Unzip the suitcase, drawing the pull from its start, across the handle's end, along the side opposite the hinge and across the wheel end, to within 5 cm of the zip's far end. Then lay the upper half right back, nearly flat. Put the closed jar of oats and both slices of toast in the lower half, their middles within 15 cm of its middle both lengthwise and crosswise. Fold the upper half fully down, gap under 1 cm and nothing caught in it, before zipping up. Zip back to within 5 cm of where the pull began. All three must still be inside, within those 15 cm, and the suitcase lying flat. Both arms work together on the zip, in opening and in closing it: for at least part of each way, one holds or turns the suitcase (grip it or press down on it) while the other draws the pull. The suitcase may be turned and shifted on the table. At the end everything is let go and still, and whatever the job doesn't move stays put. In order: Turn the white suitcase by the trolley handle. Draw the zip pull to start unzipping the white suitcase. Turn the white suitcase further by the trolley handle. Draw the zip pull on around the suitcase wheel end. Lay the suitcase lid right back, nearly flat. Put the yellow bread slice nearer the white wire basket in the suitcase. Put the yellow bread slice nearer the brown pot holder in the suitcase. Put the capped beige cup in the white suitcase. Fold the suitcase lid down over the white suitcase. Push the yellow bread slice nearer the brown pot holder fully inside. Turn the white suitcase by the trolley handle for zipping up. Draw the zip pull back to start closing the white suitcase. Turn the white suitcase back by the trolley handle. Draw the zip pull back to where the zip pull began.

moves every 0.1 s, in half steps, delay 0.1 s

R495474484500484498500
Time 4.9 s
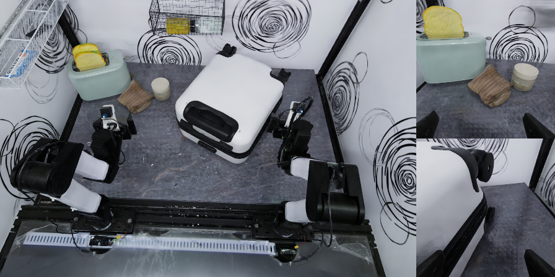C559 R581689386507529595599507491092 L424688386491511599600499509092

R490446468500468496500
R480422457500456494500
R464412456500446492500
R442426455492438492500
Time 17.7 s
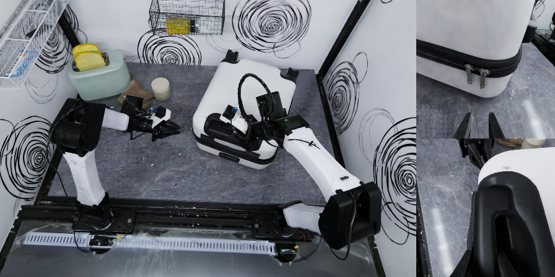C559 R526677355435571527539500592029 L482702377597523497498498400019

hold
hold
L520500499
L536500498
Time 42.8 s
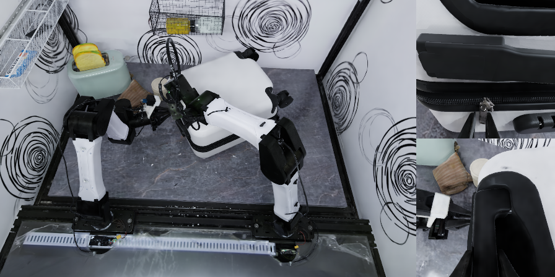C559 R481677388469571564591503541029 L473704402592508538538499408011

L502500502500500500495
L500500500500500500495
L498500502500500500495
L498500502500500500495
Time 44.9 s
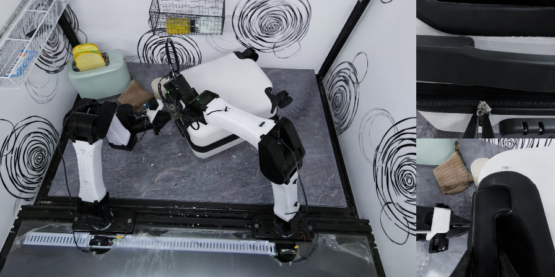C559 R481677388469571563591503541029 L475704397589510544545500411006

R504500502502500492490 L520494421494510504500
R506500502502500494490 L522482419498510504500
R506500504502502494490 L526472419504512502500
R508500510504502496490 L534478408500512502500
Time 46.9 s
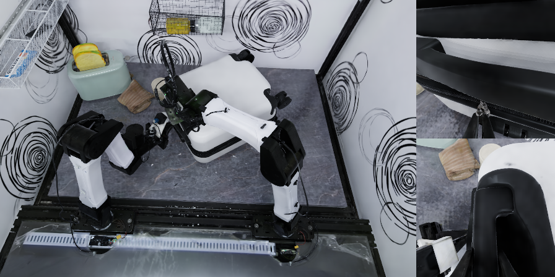C559 R480677382469577556588501547029 L474704386562521576575511435005

R508498552514516507490 L584496374485564485500
R508498552514516507490 L584496374485564485500
R508498552514516507490 L584496374485564485500
R508498552514516507490 L584496374485564485500
R508498550514516507490 L582496374485564485500
R508498552514516507490 L584496374485564485500
R500500500500500500490 L500500500500500500500
hold
L504502492
L506502492
R502500504 L504502494
L502500498500500500500
L500500500
hold
hold
hold
hold
hold
hold
R500500500
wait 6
L504502492490504492500
L507502486481510483500
L511504477479518485500
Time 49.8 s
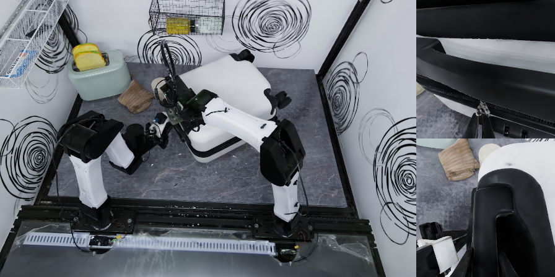C559 R480677382469577556588500547029 L474704386562521576576510435005

L519506469479526487500
L522508459480534491500
R500500500502500502490 L528508449480542495500
R500500500504502502490 L527506441482548497500
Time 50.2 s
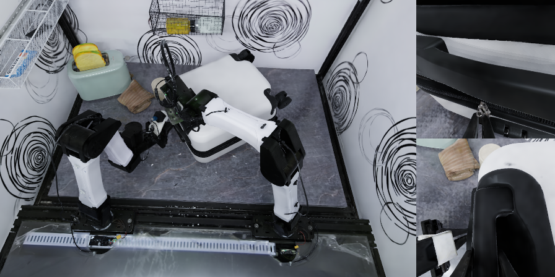C559 R480677382469577556588500547029 L475704387566522572573505431005

R500500502 L529504433484552497500
R500500502506502504490 L523492439490542496500
R500498504508504504490 L517480447498534496500
R502498504510504506490 L523478435498526496500
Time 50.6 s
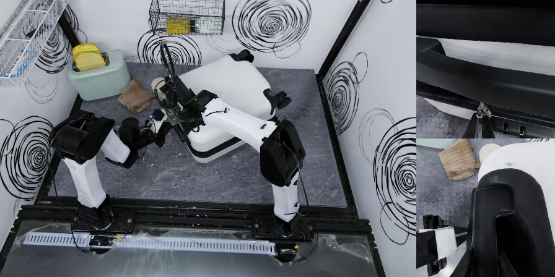C559 R480677381469577556588500548029 L474704386572525565567503425005

R502500508512506505490 L534478418500524494500
R502500510512506505490 L544478406502522494500
R505500518512510505490 L555476397504524492500
R507500528510510506490 L569474389503528488500
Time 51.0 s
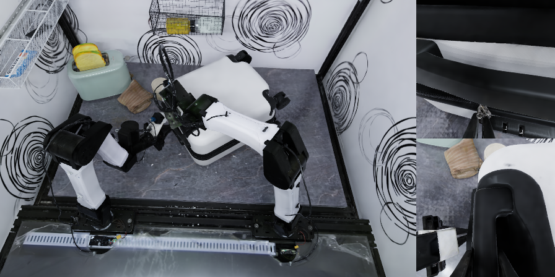C559 R479677378467576557587500550029 L474704382568527568569505428005

R508498532510512506490 L580472378501534484500
R508498538512514505490 L588478376499540484500
R508498542512514507490 L589480384497546482500
R506498548514516509490 L595486383493550482500
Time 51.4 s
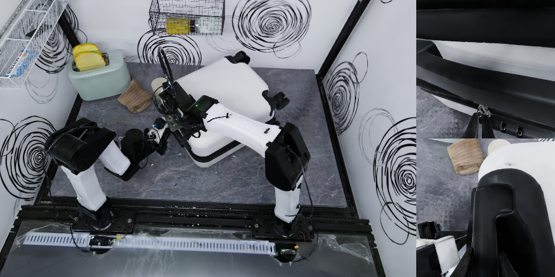C559 R479677375467577555585500552029 L473703379559526576577510437005

R506498550514518509490 L595486385491556480500
R504498550514518509490 L593486389491558480500
R504498552514518509490 L597490383489558479500
R504498552514518509490 L597490387489560479500
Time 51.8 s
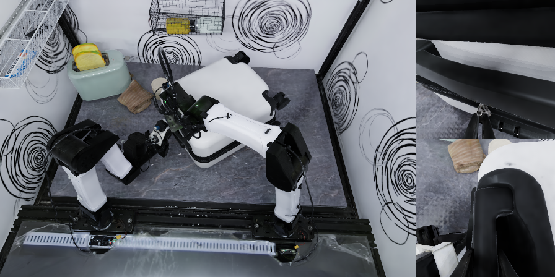C559 R480677375467577554585500552029 L474703377555526579580512441006

R504498552514518509490 L595490389489560479500
R504498552514518509490 L599496385487558479500
R504498550514518509490 L582500404489544486500
R502498544512516509490 L564502419494530492500
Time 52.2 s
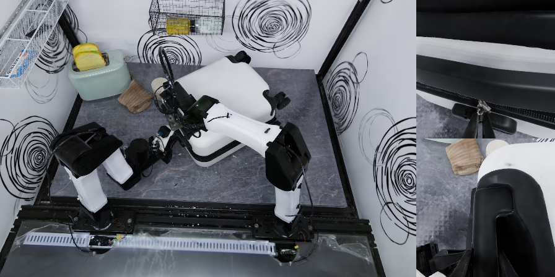C559 R480677377468576556586499551029 L481703369564524573574505433006

R500498536510514510490 L549504432496520496500
R497498530510512508490 L535504442496510498500
R497498528508510508490 L524504453498502500500
R497498526508510508490 L516506461498496500500
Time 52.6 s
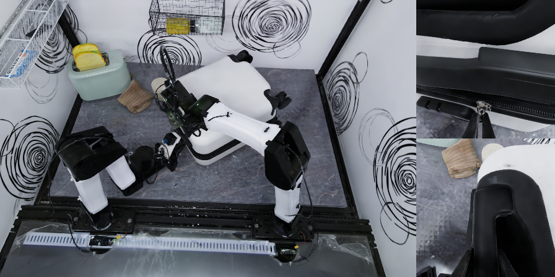C559 R481677378468575558587499549029 L487703361568524569571502430006

R497498526508510508490 L512506465498494502500
R497498526508510508490 L507506470498490502500
R497498526508510508490 L505506472498488502500
R497498526508510508490 L503506474498488502500
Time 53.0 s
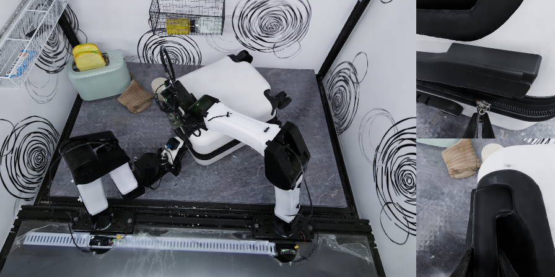C559 R481677378468575558587499549029 L489703357564524573575502433006

R497498526508510508490 L501506478498486504500
R497498524508510508490 L497508482498482504500
R497498524508510508490 L497508484498480504500
R497498524508510508490 L495510486498478506500
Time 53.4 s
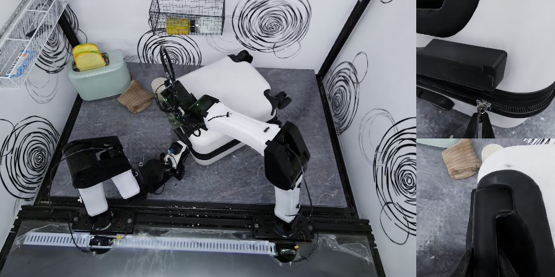C559 R481677379468575558587499549029 L491703354560523576578502438006

R497500524508510508490 L494510490498476506500
R497498524508510508490 L494510492498474506500
R497498524508510508490 L494510494498474506500
R497500522506510508490 L494508496500472508500
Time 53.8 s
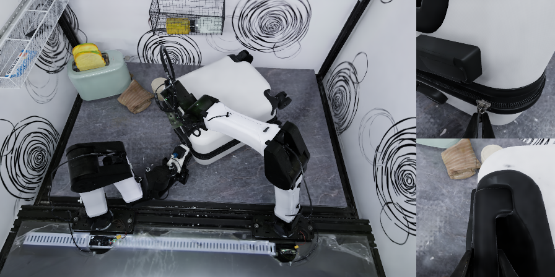C559 R481677379469575558587498549029 L493703351555523580582502443006

R497498520506508508490 L492510498500472508500
R499498518506508508490 L492510498500472508500
R499500512504506508490 L492510500500472508500
R498500510502506506490 L492510498500472508500
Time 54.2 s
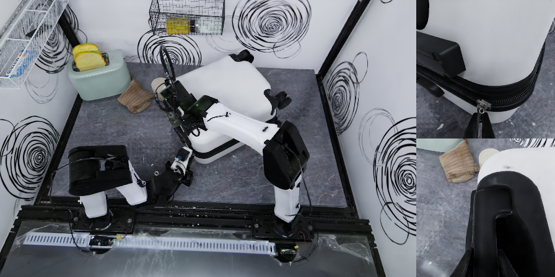C559 R480677381469573561588498548029 L495703349547524585587502451006

R498500506500504506490 L494508498500474506500
R498500504498504506490 L498508496500476506500
R498500504498504506490 L498508498500478506500
R498500504498504506490 L500508498500480506500
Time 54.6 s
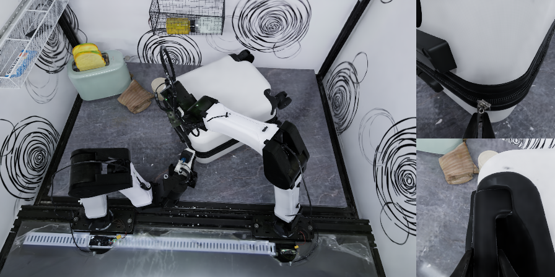C559 R480677381469572562588498547028 L497703348540524589591502459006

R498500504498504506490 L498508498502480508500
R498500504498504506490 L500508498502480508500
R498500502498504506490 L500506498502482508500
R498500502498504506490 L500506498500482508500
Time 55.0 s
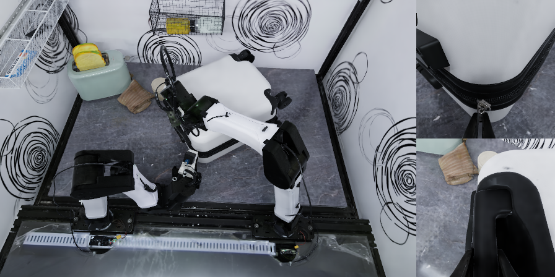C559 R480677381469572562588497547028 L499703347533523591594501465006

R498500502498504506490 L502506498500484508500
R498500500498504506490 L504506498502484508500
R498500498498502506490 L504506498502486508500
R498500498498502506490 L502506498502486508500
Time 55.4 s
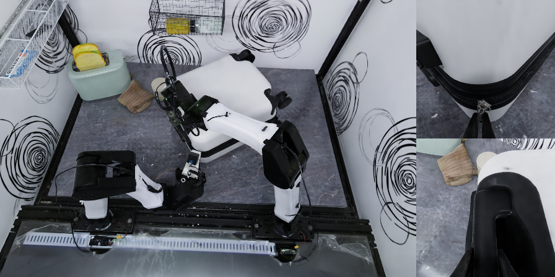C559 R481677382469572562589497546028 L501703347528524593596501471006

R498500498496502504490 L504504498502488508500
R498500496496502504490 L506502498502492506500
R496500496496502504490 L508500498502494504500
R496500496496502504490 L510498496502496504500
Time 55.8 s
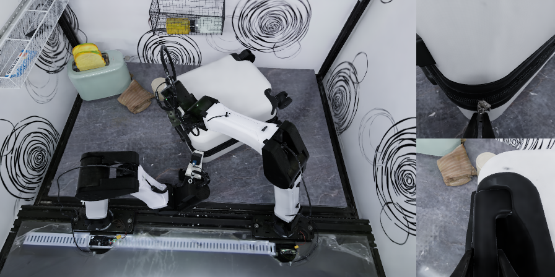C559 R481677382470572563589497546028 L502703347524524594597501475006

R496500496496502504490 L508498498
R498500496496502504490 L506498498
R498500496 L504498498
R498500496 L504500498
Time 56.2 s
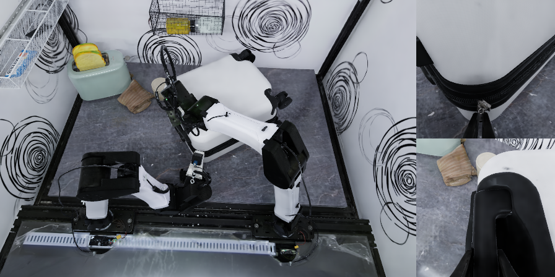C559 R481677382470572563589497546028 L503703347524523594597501476006

R498500496 L504498498
R498500496 L504498498
R498500496 L504498498
R498500496
R498500496
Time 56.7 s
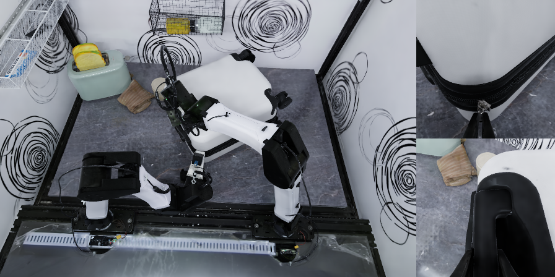C559 R481677382470572563589497546028 L503703347523523595597501476006

R498500496
R498500496
R498500496
R498500496
R498500496498500504516 L500500498500500500518
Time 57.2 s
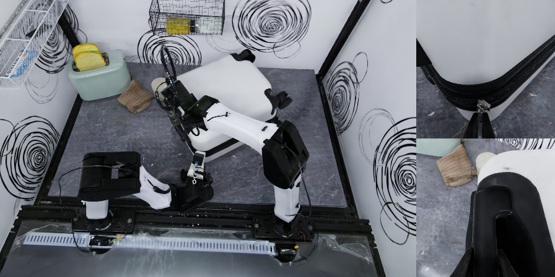C559 R481677382470572563589498546028 L503703347522523595597502476006

R498500496498500504516 L500500498500500500518
R498500496498500502514 L500500500500500500511
R494494490507484486500 L494502504
R496494492511480481500 L492504504
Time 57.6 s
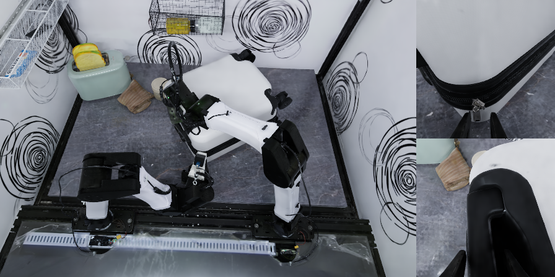C559 R481678383468572561593510536043 L504702346523523594597503475022

R498496492511480479500 L492504504
R498480490511480479500 L489504486
R500466490511480479500 L486504469
R504448492511482481500 L474500453
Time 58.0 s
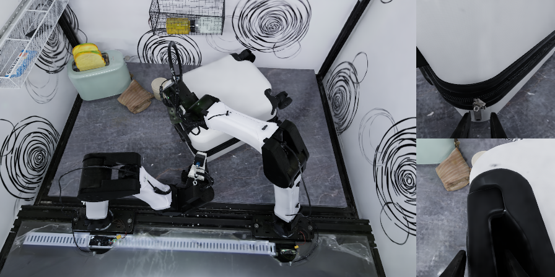C559 R481677383469573561593509537043 L504703345523523595597504475022

R504430492511482483500 L463496446
R502412492513482487500 L436482459498496494521
R500398490514482489500 L415474474498494492521
R500414490514482491500 L427478487498494494512
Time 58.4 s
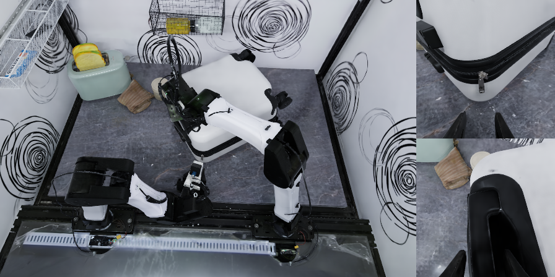C559 R482672382472574561593506536043 L499702337525524594596504474037

R499434470520486493500 L428480491498494496500
R498454450526488495500 L423482490
R497452438530490499500 L413482490
R489442432540494508479 L408474492498498498500
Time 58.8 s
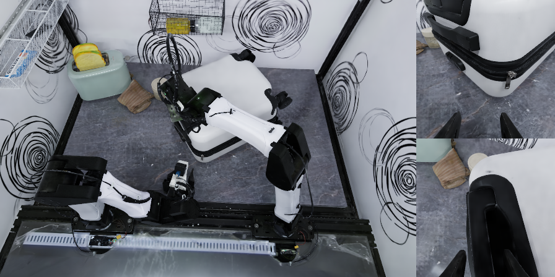C559 R484670378476574562594501535043 L489698336524524594597501475043

R485438439549500514479 L408472496498496498500
R486444451549502514489 L420478498
R488454453549504516500 L426478502496496502500
R492462450551506518500 L428478505496498506500
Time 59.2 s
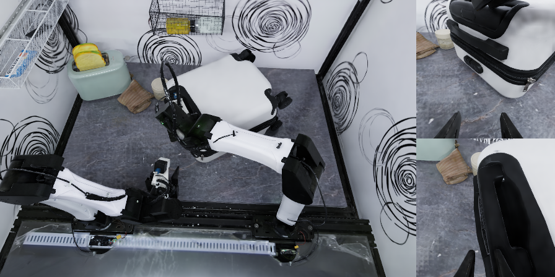C559 R484672365477565572594498533023 L477692335524525594597496476043

R498464448549506516500 L432476507494498506500
R502466448549506516500 L441468515492498508500
R506468454547506518500 L451464522489496513500
R514478449545508518500 L457454528484498511500
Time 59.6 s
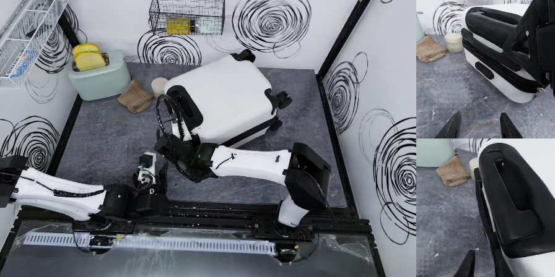C559 R485678355479552583596495528023 L468685336523525594597493478043

R506464466537504516500 L477462519486502509500
R495448486529502515500 L490486506488506511500
R490434502521500513500 L500508496493508512500
R488438503516496509500 L502512496494506510500
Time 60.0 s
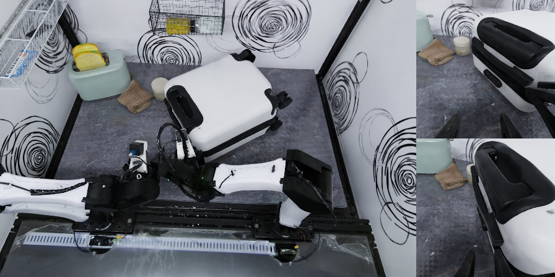C559 R488682349480541589597496523023 L464678340520529593598492481043

R492446500512494503500 L502504498494504504500
R492450498512494501500 L504502498496504500500
R494460498510494500500
R494476498508494494500 L502496500
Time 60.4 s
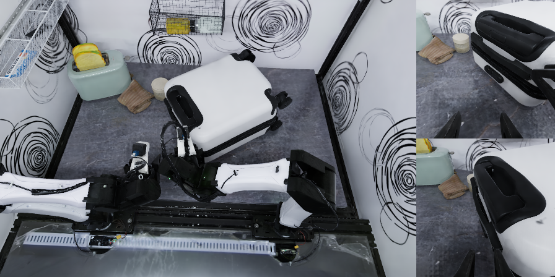C559 R488677350479536591598501522023 L464680339521532592598496480043

R492492496504492490500 L502496500
R494498496502494490500
R494500496500496494500
R496500498
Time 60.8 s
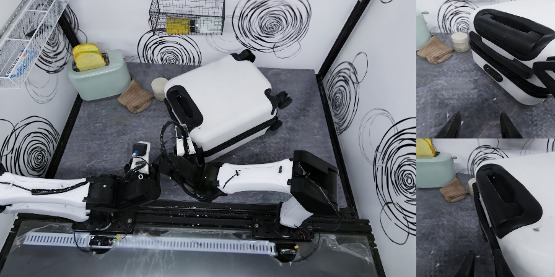C559 R487675350478534592597498524023 L464680339521533592598496479043

hold
hold
L500500500
hold
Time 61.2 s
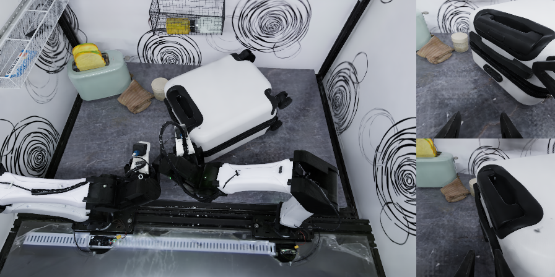C559 R487674350478534592597497524023 L464680339521533592598496479043

R500504500
R500506500
R500504500
hold
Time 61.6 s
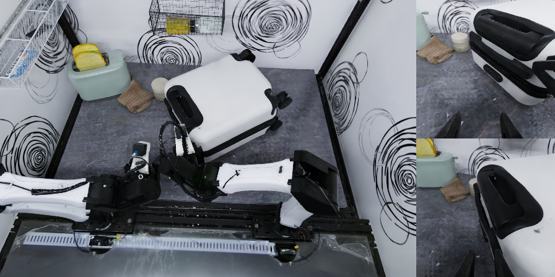C559 R487674350478534591597497524023 L464680339521533592598496479043

hold
hold
hold
R500500500
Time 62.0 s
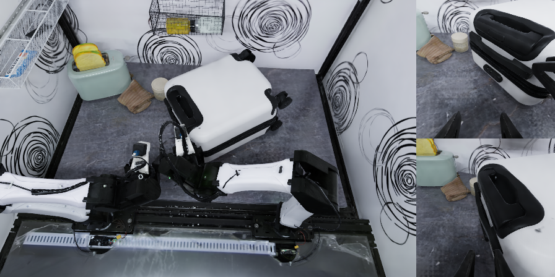C559 R487675350478535591597497525023 L464680339521533592598496479043

R502498500
hold
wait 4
R520508489504502504500 L495474512494498500500
R539520476508502508500 L489448527488496501500
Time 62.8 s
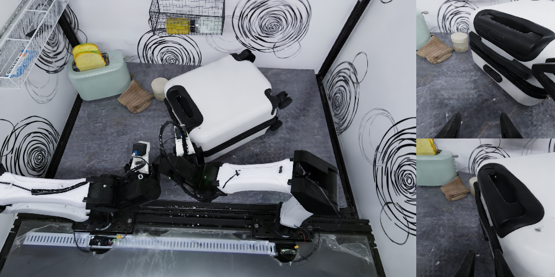C559 R487675350478535591597497525023 L464680339521533592598495479043

R554530465510502510500 L488430535482496499500
R564534461515504513500 L504438534478492505500
R564528463517508519500 L522462531475490515500
R560524467517508519500 L529484527475488519500
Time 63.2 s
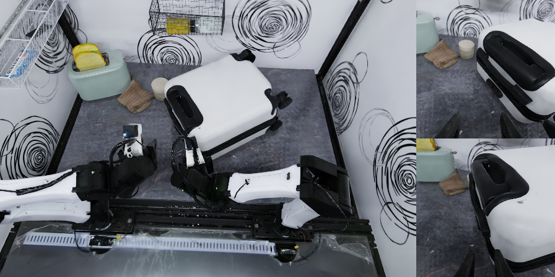C559 R495681344476532592596498526023 L463665346515535592598487489043

R560524467517510521500 L531500531475482519500
R564526467519510523500 L524498533475478513500
R564526467517510521500 L522486535478474507500
R561534469517510519500 L524488537480472505500
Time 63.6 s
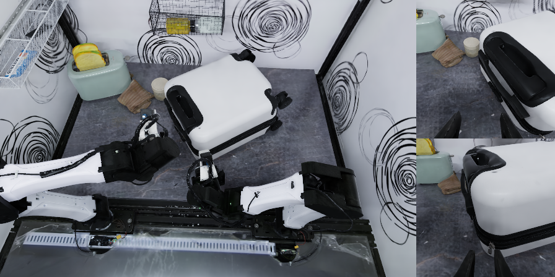C559 R504688337475525594597501526023 L470662353501545589600495501043

R557538469517510519500 L524496539480472507500
R551540474515510515500 L518502533480474509500
R522554491508510504500 L518504537480472507500
R492556508504512498500 L518504537480470507500
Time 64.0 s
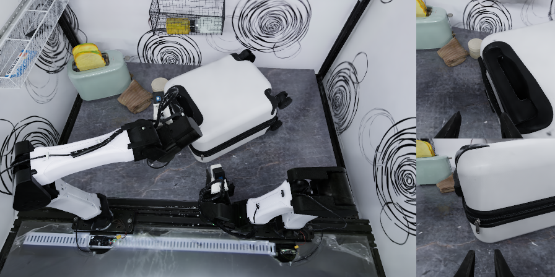C559 R511695332474518595597504526023 L476658361488551585599496516043

R483546513502510496500 L513508529482476507500
R477528531502510498500 L511514529482476509500
R482514545502512500500 L505516526480478509500
R484514549502510498500 L505514528482478507500
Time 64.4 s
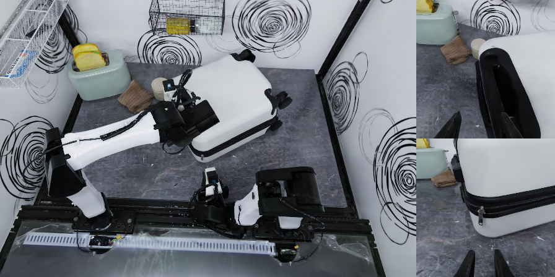C559 R507702334479518596598501521023 L482656368477554581596496529043

R487512529 L499526522480482507500
R494508510 L493534514480486509500
R500506502 L491534512480490507500
R502510500 L492534510482492507500
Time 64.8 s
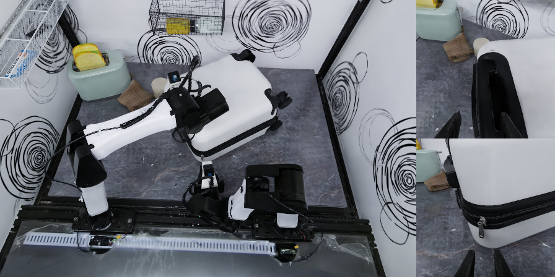C559 R505703339482518597598502518023 L484657374471558576592496538043

R504510500500500494500 L494530508484494505500
R506512500500500494500 L496528508484494505500
R506510500500500494500 L498528508484494505500
R504510500 L498530508484494507500
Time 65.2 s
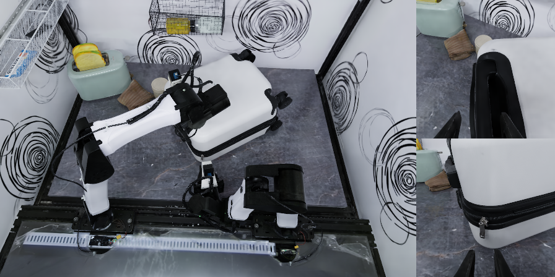C559 R505703339482518597598501518023 L484659376468560573591497542043

R504506500 L496530504484496507500
R504504500 L494526498486498507500
L492522494488498507500
L492518494488498507500
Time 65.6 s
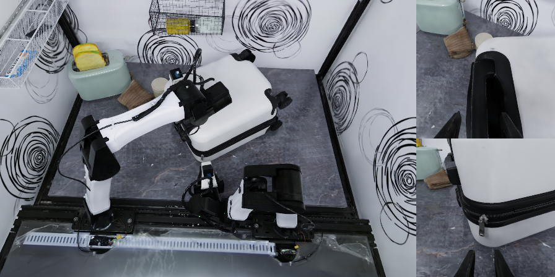C559 R505704339482518597598500518023 L485661378467562571590497544043

L492518494490498506500
L492518494490500506500
L494518494490500506500
L494514496492500506500
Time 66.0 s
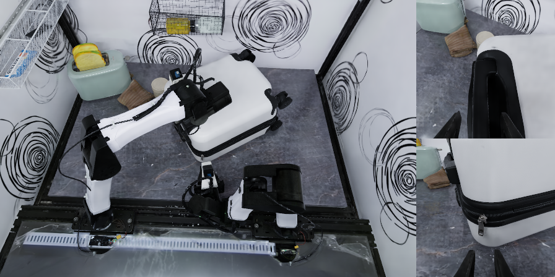C559 R505704339482518597598499518023 L485661378466563570590499544043

L496510496494500506500
L498504498
hold
L502494500
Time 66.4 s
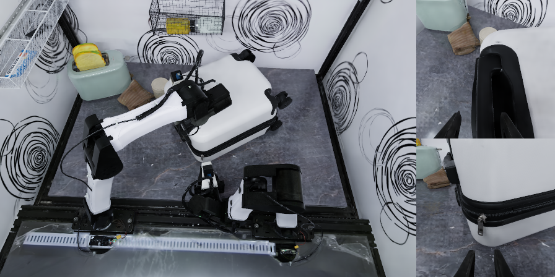C559 R505704339482518597598499518023 L484664377464565567590504544043

L502494502
L502494502
hold
hold
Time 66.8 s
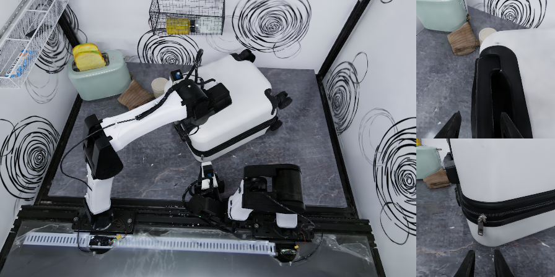C559 R505704339482518597598499518023 L484663377465565568590503544043

hold
R493500512 L496520510
R489502525 L493536516
R485502527 L491542518
R481496525 L491538518
